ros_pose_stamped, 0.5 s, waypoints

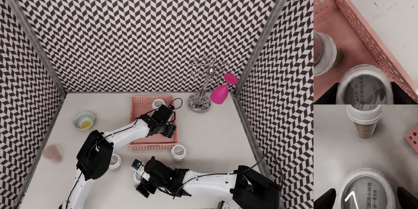R 168 29 62, 31 61 -73, 89 -45 0, 93. L 420 -86 79, 51 -31 -80, -54 -84 -1, 72. Camera -104 -26 884, 64 -1 -76, -1 -100 1
right_pose: {position: {x: 0.1679, y: 0.0292, z: 0.0621}, orientation: {x: -0.792, y: -0.487, z: -0.314, w: 0.191}}
right_gripper: {position: 0.0934}
left_pose: {position: {x: 0.4200, y: -0.0862, z: 0.0786}, orientation: {x: 0.912, y: -0.266, z: 0.302, w: 0.084}}
left_gripper: {position: 0.0718}

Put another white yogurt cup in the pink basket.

right_pose: {position: {x: 0.1688, y: 0.0299, z: 0.0628}, orientation: {x: -0.794, y: -0.482, z: -0.317, w: 0.192}}
right_gripper: {position: 0.0936}
left_pose: {position: {x: 0.4216, y: -0.0825, z: 0.0699}, orientation: {x: 0.912, y: -0.267, z: 0.300, w: 0.085}}
left_gripper: {position: 0.0690}
